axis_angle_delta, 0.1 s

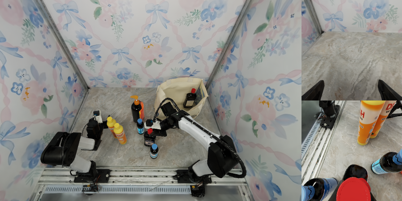R 205 -43 171, -14 75 -65, 98 18 -1, 25. L 362 311 93, 95 10 -29, 10 -100 -2, 92. Camera -126 -41 889, 63 0 -78, 0 -100 1

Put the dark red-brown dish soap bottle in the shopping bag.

right position: 0.0 0.0 1.5; rotation: 0.76 0.65 0.08 0.3; gripper: 0.0
left position: 0.0 0.0 0.0
